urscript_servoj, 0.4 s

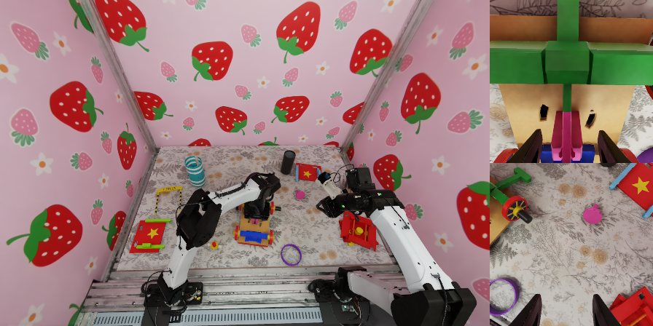R joints 3 63 60 -60 -14 -25, 254 -255 193, 45 26 -85, 51 -86 0, 48. L joints -49 122 99 -67 1 -41, 266 -2 59, -1 -1 -100, -13 -99 1, 51. Camera -132 66 863, 67 -2 -74, -2 -100 1
servoj([0.0523, 1.0910, 1.0542, -1.0418, -0.2357, -0.4435]) # right
rq_move(129) # right
servoj([-0.8611, 2.1261, 1.7293, -1.1655, 0.0172, -0.7229]) # left
rq_move(121) # left

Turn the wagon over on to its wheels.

rq_move(128) # right
servoj([-0.8604, 2.1301, 1.7202, -1.1640, 0.0196, -0.7198]) # left
rq_move(119) # left
